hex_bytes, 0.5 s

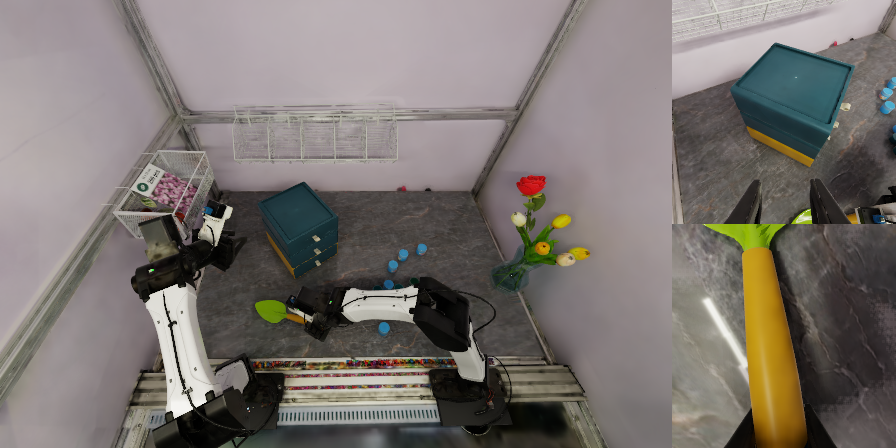R -56 871 290, -28 95 13, 45 1 90, 24. L -244 560 402, 40 51 76, 89 -1 -46, 34. Camera 891, 1 78 62, 100 -1 0

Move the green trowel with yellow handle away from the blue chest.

8048008017F97F37FFE208008008008008008009E2
